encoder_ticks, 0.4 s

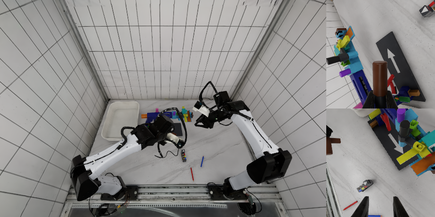R joints 12 89 90 -69 -36 -38, 308 -139 263, 17 62 -76, 87 -46 -19, 29. L joints -51 79 73 -44 -11 74, 257 29 244, 54 -39 -74, -63 39 -67, 11. Camera -120 61 893, 65 0 -76, 0 -100 0
2180,3057,3075,1258,1644,1615,29,1465,2942,2880,1548,1921,2891,11

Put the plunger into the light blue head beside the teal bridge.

2179,3041,3061,1271,1658,1623,30,1532,3009,3016,1408,2108,2744,0
